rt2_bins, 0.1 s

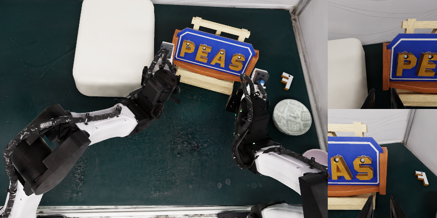R 373 -297 125, 91 -26 -31, -27 -96 0, 25. L 446 -64 131, 92 -25 -30, -27 -96 -1, 25. Camera -5 5 860, 38 -7 -92, -3 -100 7

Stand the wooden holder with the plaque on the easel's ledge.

0 127 128 129 128 128 128 188 127 128 128 128 128 128 187
